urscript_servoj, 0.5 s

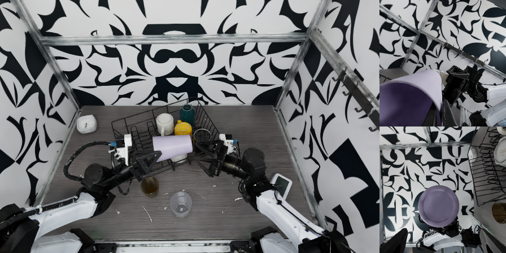R joints 17 60 26 34 -47 90, 263 -94 270, 43 90 0, -2 0 -100, 95. L joints -33 71 22 68 32 -41, 245 43 298, 40 -88 26, -84 -23 49, 6. Camera -121 -56 889, 63 -1 -78, -1 -100 0
servoj([0.3022, 1.0557, 0.4534, 0.5878, -0.8275, 1.5786]) # right
rq_move(2) # right
servoj([-0.5795, 1.2386, 0.3795, 1.1935, 0.5507, -0.7099]) # left
rq_move(240) # left

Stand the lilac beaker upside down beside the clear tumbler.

servoj([0.3978, 1.0705, 0.4864, 0.5654, -0.7348, 1.5683]) # right
rq_move(0) # right
servoj([-0.5795, 1.2451, 0.3798, 1.1920, 0.5507, -0.7098]) # left
rq_move(255) # left
